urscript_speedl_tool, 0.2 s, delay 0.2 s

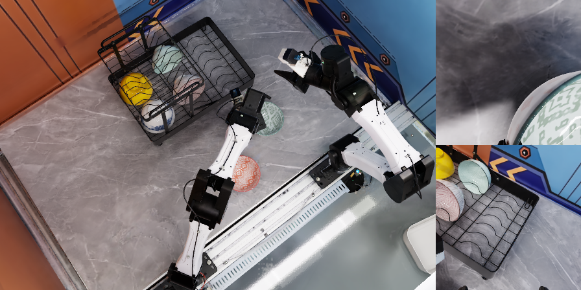R 179 1149 574, -73 46 51, 46 -24 86, 42. L 97 1376 475, 14 94 31, 92 -24 31, 5. Camera 1426, 0 96 28, 100 0 0

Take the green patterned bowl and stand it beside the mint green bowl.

speedl(in_tool([0.000, 0.000, 0.000, 0.00, 0.00, 0.00]), a=5) # right
rq_move(141) # right
speedl(in_tool([0.000, 0.003, 0.000, 0.00, 0.00, 0.00]), a=5) # left
rq_move(255) # left
